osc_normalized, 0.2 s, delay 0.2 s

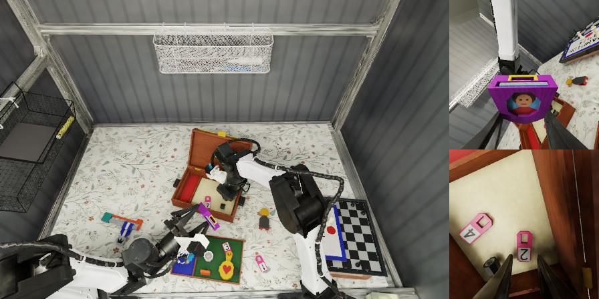R 367 -68 22, 11 15 -98, 78 -62 -1, 40. L 201 15 194, 69 -72 10, -38 -48 -79, 61. Camera -122 -49 882, 63 -1 -77, -2 -100 0

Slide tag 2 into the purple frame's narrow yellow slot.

[-0.004, -0.002, -0.001, 0.000, 0.000, 0.000, 0.16, 0.000, 0.000, 0.000, 0.000, 0.000, 0.000, 0.57]
